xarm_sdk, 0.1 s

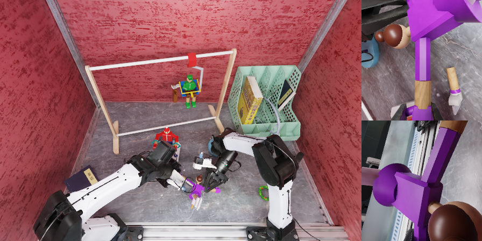R 162 -48 102, -69 58 -44, 63 18 -75, 14. L 207 66 136, 22 -53 -82, -67 53 -52, 26. Camera -119 73 890, 63 -1 -77, 0 -100 2
right.set_servo_cartesian([162.2, -48.3, 101.8, -120.0, -29.4, 65.7])
right.set_gripper_position(129)
left.set_servo_cartesian([206.8, 66.1, 136.2, -147.6, -13.9, -136.7])
left.set_gripper_position(238)

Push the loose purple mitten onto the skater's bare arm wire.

right.set_servo_cartesian([160.1, -49.3, 103.9, -119.6, -29.2, 65.0])
right.set_gripper_position(0)
left.set_servo_cartesian([204.9, 64.1, 138.2, -147.5, -14.6, -137.5])
left.set_gripper_position(0)
